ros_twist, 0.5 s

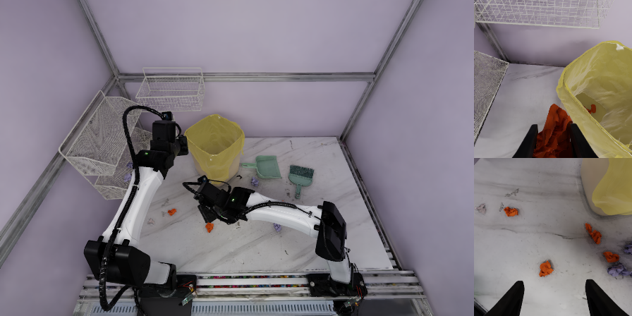R 238 153 165, 44 36 -82, 59 -81 -4, 62. L 423 279 323, 82 8 -56, 10 -99 1, 29. Camera -127 61 904, 63 -1 -78, -1 -100 0

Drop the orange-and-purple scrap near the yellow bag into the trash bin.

right_twist: {linear: {x: -0.035, y: 0.011, z: -0.055}, angular: {x: -0.09, y: 0.09, z: 0.02}}
right_gripper: {position: 0.062}
left_twist: {linear: {x: 0.061, y: -0.094, z: 0.081}, angular: {x: 0.00, y: -0.06, z: -0.12}}
left_gripper: {position: 0.003}
